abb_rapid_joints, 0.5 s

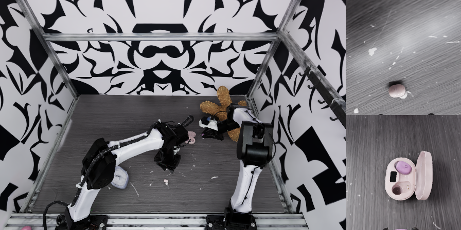R joints -6 122 90 -61 -46 -96, 399 -231 73, 3 73 -69, 100 -4 0, 19. L joints -55 125 106 -73 11 -29, 212 -48 76, -20 -7 -98, -41 -90 14, 35. Camera -116 -61 891, 62 -1 -78, 0 -100 1
T_ROB_R: MoveAbsJ [-6.5,122.0,89.6,-61.1,-46.2,-96.3], vmax, fine, tool0;
T_ROB_R: g_MoveTo 19.2;
T_ROB_L: MoveAbsJ [-54.8,124.8,106.1,-73.4,10.9,-28.6], vmax, fine, tool0;
T_ROB_L: g_MoveTo 35.3;

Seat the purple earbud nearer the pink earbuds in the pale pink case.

T_ROB_R: MoveAbsJ [-6.5,126.4,92.5,-62.4,-52.4,-104.0], vmax, fine, tool0;
T_ROB_R: g_MoveTo 16.0;
T_ROB_L: MoveAbsJ [-57.3,128.2,107.5,-78.4,8.2,-36.0], vmax, fine, tool0;
T_ROB_L: g_MoveTo 35.4;
